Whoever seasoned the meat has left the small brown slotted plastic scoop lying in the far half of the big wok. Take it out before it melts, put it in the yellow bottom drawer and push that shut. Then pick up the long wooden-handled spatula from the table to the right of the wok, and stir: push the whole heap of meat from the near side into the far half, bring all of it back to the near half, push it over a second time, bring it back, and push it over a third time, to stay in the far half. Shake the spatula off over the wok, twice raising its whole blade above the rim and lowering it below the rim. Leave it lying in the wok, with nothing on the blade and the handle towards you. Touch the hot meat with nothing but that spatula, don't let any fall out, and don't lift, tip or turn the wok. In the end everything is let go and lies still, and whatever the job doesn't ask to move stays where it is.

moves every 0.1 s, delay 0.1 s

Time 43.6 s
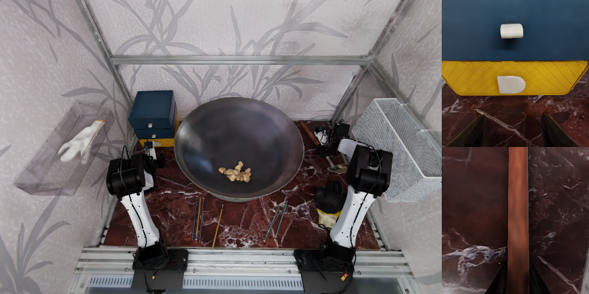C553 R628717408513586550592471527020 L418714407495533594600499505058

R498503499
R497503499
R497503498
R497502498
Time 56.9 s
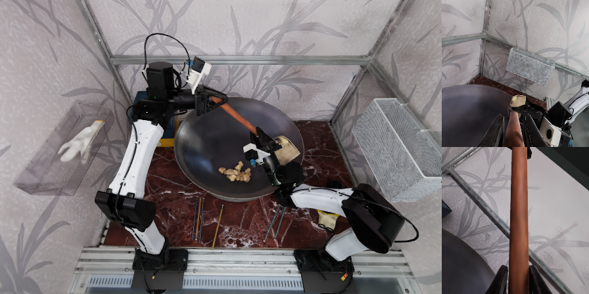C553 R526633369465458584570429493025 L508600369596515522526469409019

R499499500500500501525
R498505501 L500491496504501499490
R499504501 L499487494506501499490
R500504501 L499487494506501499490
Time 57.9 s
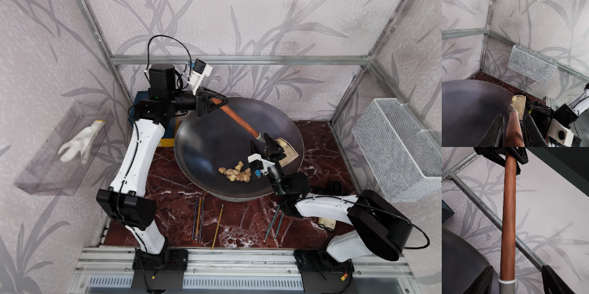C553 R529636360464456582571430494050 L508603371596517522527465410019

R508535505477492496500 L500500489508498505490
R510543508471490495500 L500505481513496511490
R514547508467488495500 L501506469517494516490
R515550505465486495500 L502509462518493518490
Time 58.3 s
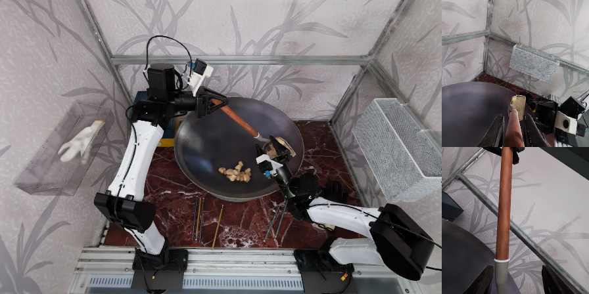C553 R536636358460467585572431508050 L508601366594520526530479407019

R515550503464485496500 L502513461517492520490
R515550501463484497500 L501518465516491520490
R515546499462483498500 L500521471515490521490
R516538498463483500500 L499523475515489522490
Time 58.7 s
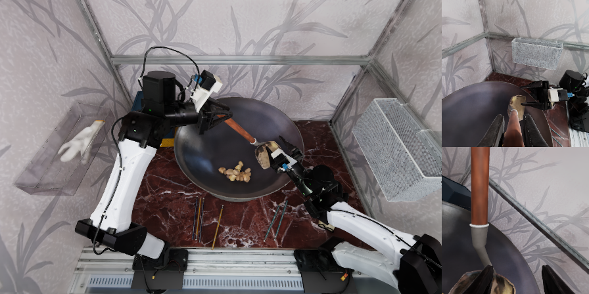C553 R545641359451489586570436532050 L510600349590528534535504406019

R518533495463482501500 L498522476516487522490
R519533492462482502500 L497521477517486522490
R520534491461482502500 L496521477517486522490
R521533489461482503500 L495519479518485521490
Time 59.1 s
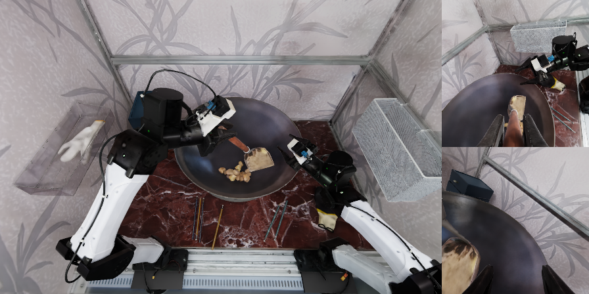C553 R554641360444506583568446550050 L511603336583536542536523410019

R522532488461482504500 L495520482518485520490
R524534489460483505500 L495520484518484520490
R523533488461484505500 L499516485516485517490
R521529486463485505500 L503512485516487514490
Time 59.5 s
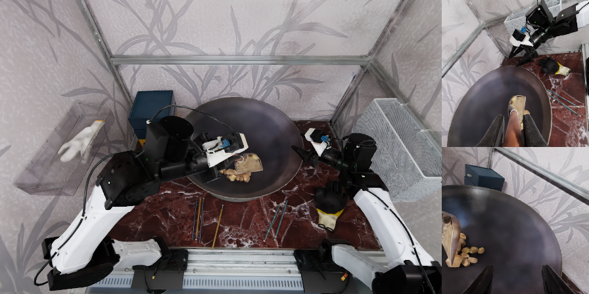C553 R568642362436529571563467570050 L512607319576541550531545416019

R510526483471487506500 L501510498512487510490
R507523482475489506500 L502517499508490507490
R505521483478491506500 L503522499504493505490
R507515489480493506500 L506525495502496504490
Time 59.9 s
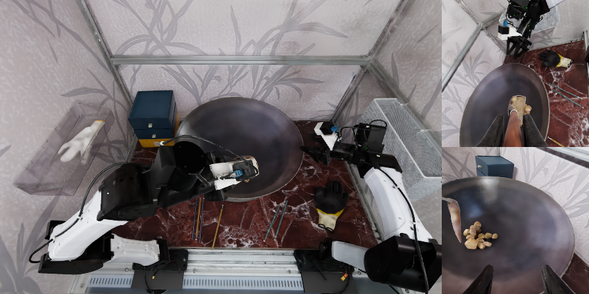C553 R573644362432540561558481579050 L514610313573543554528553420019

R508513490482494506500 L510519492501499501490
R503513488485495506500 L508510500502497499490
R502511492488496506500 L506503506503495498490
R503508495490497506500 L505498511503493497490
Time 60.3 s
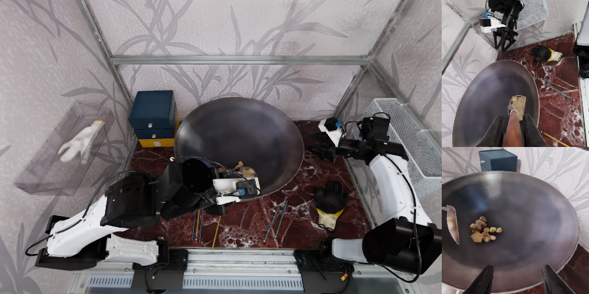C553 R577645362430546555556488582050 L514616308573547549522553418019

R505505500491498505500 L505498511503493498490
R505506500491499505500 L505500511503494499490
R503507499491499506500 L505501510503494499490
R503508498491499506500 L505501509503495499490
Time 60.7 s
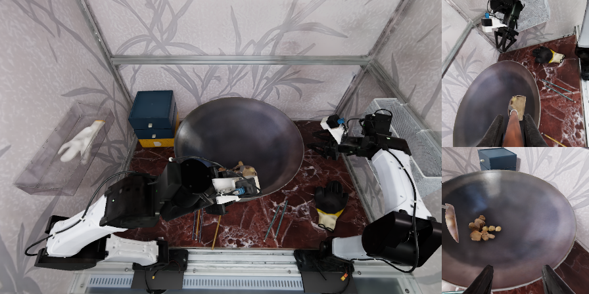C553 R579644364430547554556488582050 L515616309573544552525553419019

R504507499491499506500 L504502507502496500490
R504507500492499506500 L502500505501497500490
R502507498492499506500 L502500502
R499509495492498506500
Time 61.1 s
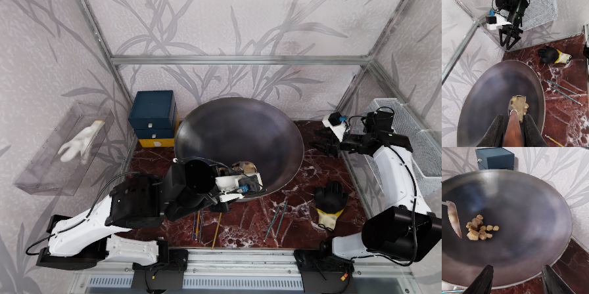C553 R581643366431547555557488582050 L516616311571543555528555421019

R498509494492498506500
R498509494492498506500
R498509494492499506500
R498509494492499507500
